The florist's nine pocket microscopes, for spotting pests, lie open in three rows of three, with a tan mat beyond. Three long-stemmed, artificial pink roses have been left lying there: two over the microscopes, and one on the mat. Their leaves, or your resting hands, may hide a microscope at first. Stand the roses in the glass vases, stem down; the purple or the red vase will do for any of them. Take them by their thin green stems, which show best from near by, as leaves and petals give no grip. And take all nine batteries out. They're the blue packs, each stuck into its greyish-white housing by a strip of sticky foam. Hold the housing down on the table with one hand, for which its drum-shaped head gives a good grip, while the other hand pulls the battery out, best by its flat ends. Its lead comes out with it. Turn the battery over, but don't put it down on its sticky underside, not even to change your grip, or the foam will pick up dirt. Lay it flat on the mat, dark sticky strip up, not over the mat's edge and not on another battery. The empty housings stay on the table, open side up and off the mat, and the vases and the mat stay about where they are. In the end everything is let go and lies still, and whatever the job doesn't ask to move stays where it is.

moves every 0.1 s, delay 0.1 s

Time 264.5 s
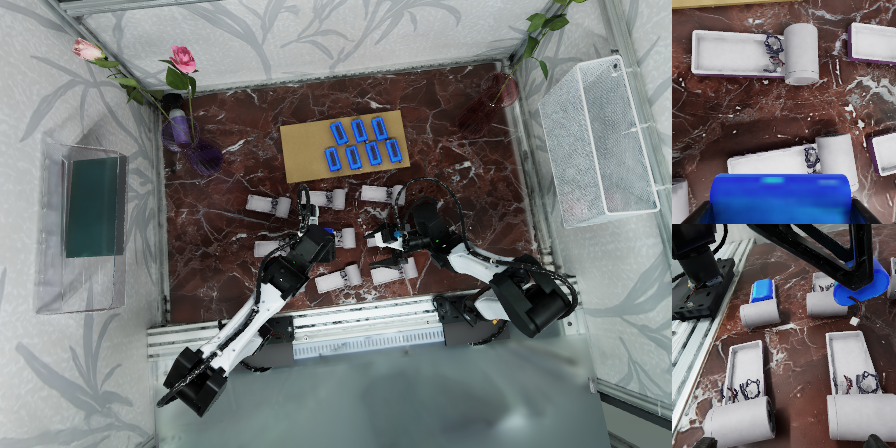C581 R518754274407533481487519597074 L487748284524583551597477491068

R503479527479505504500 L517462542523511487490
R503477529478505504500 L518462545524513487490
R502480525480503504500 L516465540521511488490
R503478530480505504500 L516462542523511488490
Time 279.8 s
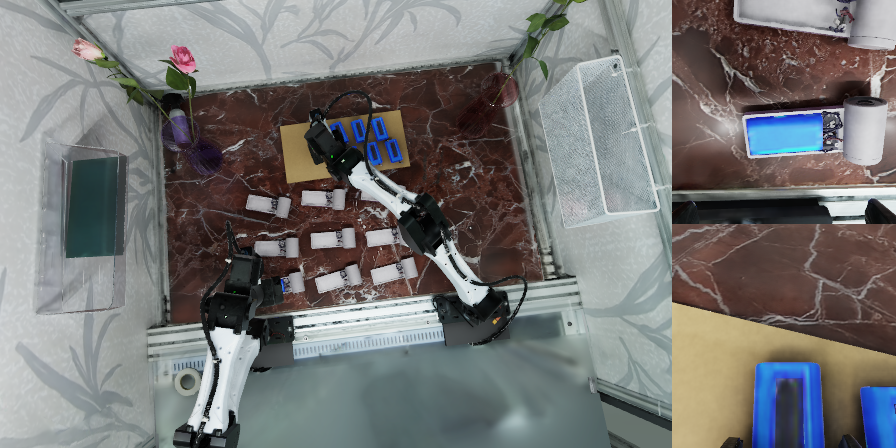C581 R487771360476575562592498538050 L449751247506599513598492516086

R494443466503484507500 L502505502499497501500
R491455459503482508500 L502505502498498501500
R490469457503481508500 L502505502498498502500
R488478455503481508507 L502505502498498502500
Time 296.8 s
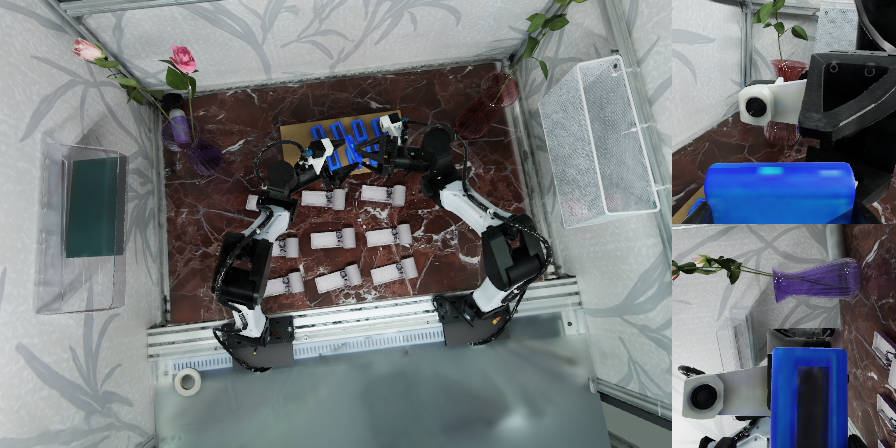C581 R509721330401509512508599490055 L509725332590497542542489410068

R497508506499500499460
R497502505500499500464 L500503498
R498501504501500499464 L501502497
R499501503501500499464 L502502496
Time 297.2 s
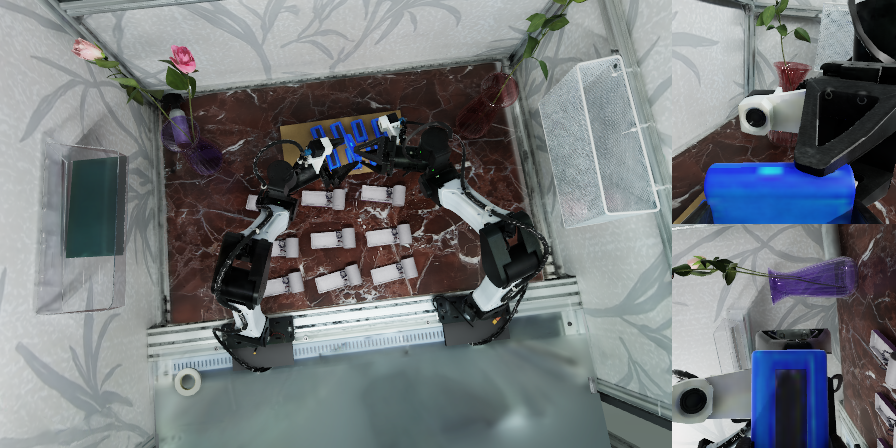C581 R509723331401510511508599488037 L508724332590496544543489410068

R500501502 L503501496
R500501502 L503501496
R500501502 L503501496
R500501502 L503501496
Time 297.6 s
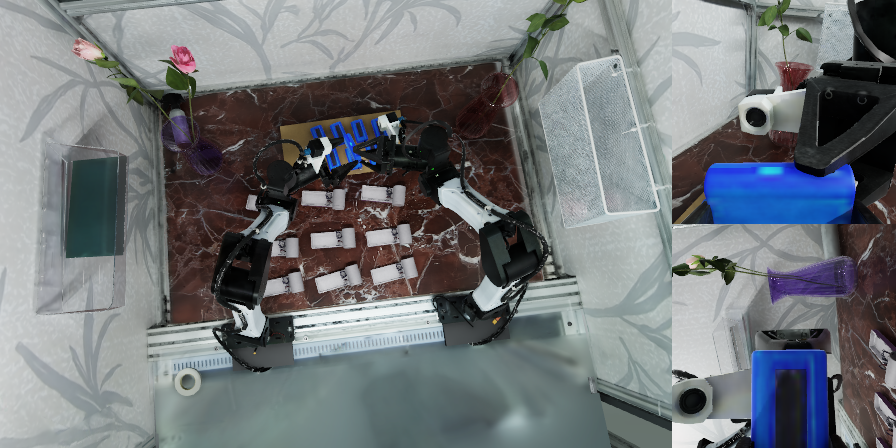C581 R509723331401510511509599488037 L508724333590496544543489411068

R500501502 L503501496
L502502496
L502501496
L502501496
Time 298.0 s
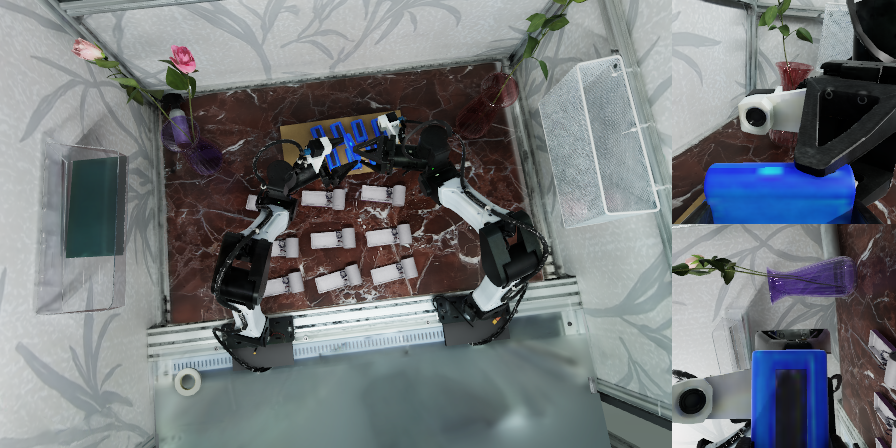C581 R509723331401510511509599489037 L508724333590496544544489411068

L503501496500502500518
L502501496500502500518
L502501496500502500514
R500499498
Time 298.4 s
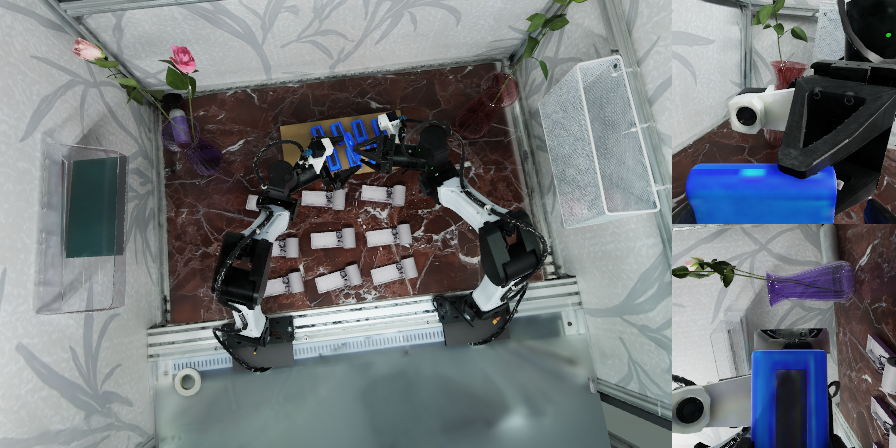C581 R509724332401511512510599490037 L509724332591497542542489410085

R500499498
R500499498
R504504498501500496490 L486501493
R507508499504500491490 L472502487499499500500
R510509500505500489490 L467500485
R506509506508502485490 L462492484499496503500
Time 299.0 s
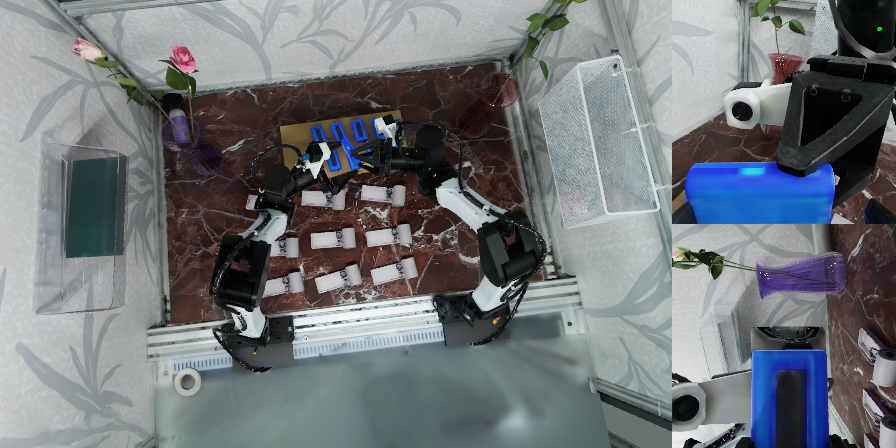C581 R507727329401515508514599490037 L506727328591499541541486410086

R502509511511503483490 L457485486498493505500
R497506504510500485490 L459489493496489506500
R493512500510498482490 L456496497492485508500
R488522496509497479490 L455507498487483510500
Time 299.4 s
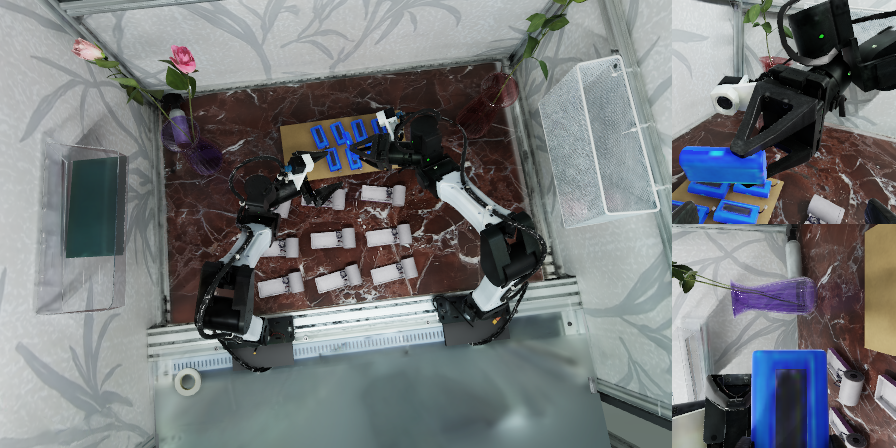C581 R508729335405528515529596499037 L497719319591500541541489409086

R484527496510497476490 L451512495482480513500
R485533498510497474490 L448511495482479514500
R487536499509498473490 L447513493480478515500
R489535500509498473490 L447519492479478515500
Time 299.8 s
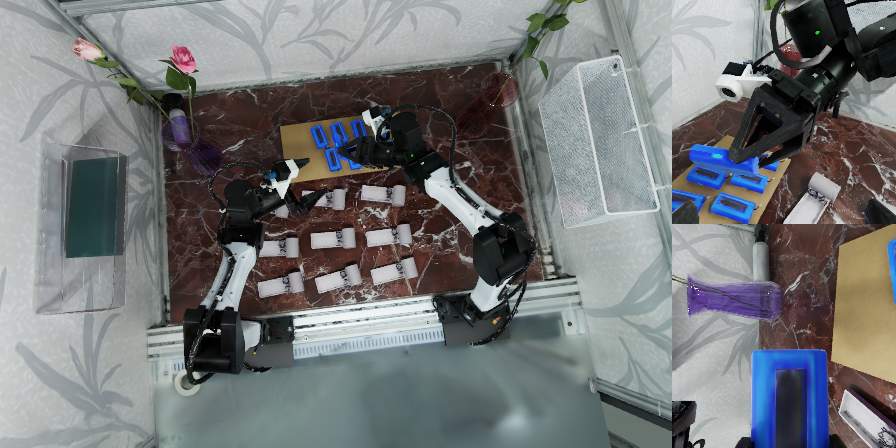C581 R501734336413546518549587512037 L486714313586512550551485415086

R490533501509498473490 L447521492477477516500
R490532501510498473490 L448517491479478516500
R490531501510498473490 L449513490480478517500
R491531501510499472490 L450512487481478517500
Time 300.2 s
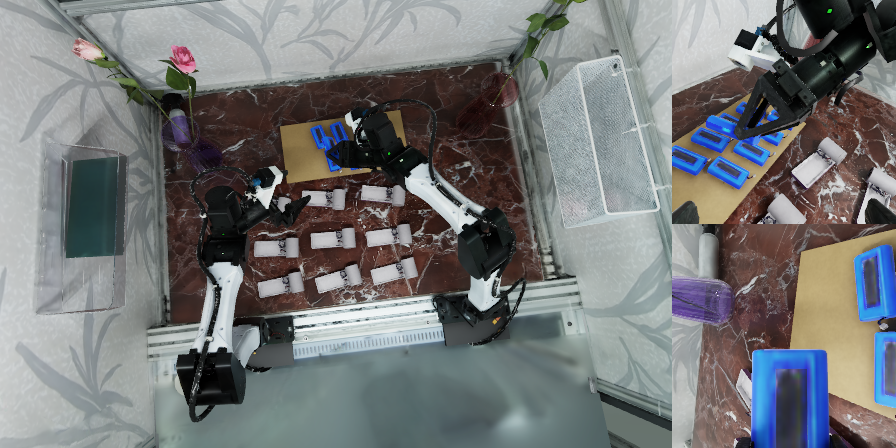C581 R495742337427564524569569522037 L474715308576529558565479427086

R491531502510499472490 L452514485480479517500
R492530502510499473490 L452515483480479517500
R494530502510500473490 L452515481480479518500
R495530503509500472490 L452514479480479518500
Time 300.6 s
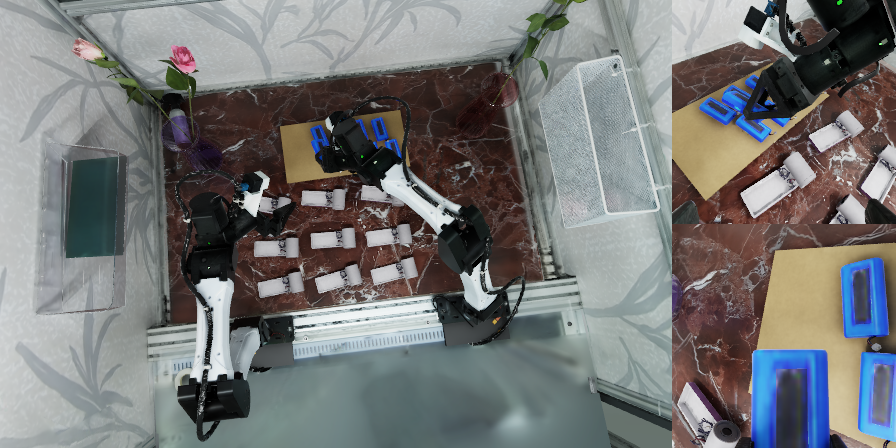C581 R488750339445577532583547532037 L465714302563546563577478439086

R495531504510500472490 L453513478481480518505
R495532504510500472490 L454512477481480518505
R499536501508501475490 L458513478482481517505
R503536501505501479490 L462512480484483516500
